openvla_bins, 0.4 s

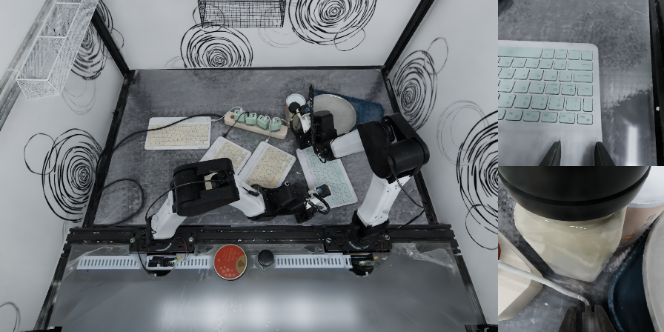R 195 -130 1005, -29 -32 90, 92 -36 17, 18. L 227 126 871, 82 5 57, 25 86 -44, 27. Camera 854, -1 -45 -89

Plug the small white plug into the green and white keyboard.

128 126 124 128 128 128 48 129 128 127 128 129 129 74
